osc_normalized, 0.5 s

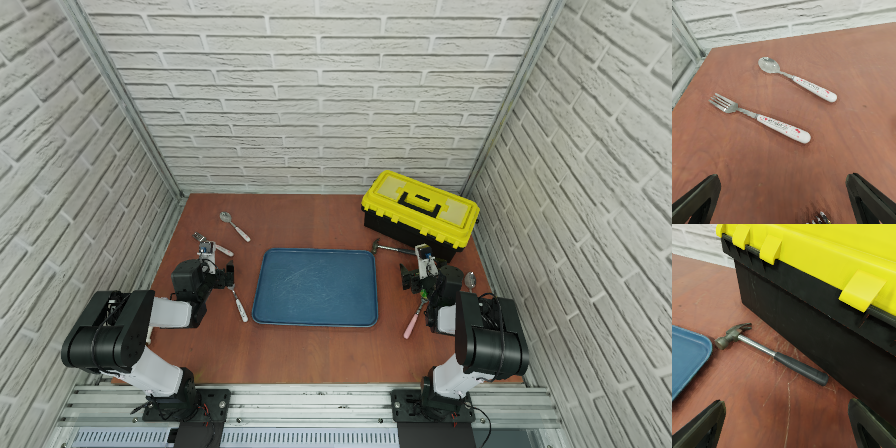R 371 -314 83, 91 18 -37, 24 -96 12, 90. L 380 318 68, 89 6 -46, 0 -99 -13, 90. Camera -121 -58 895, 62 -1 -78, 0 -100 1

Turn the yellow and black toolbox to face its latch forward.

[-0.097, -0.554, 0.102, -0.815, -0.370, 0.142, -0.73, 0.000, 0.000, 0.000, 0.000, 0.000, 0.000, -0.95]
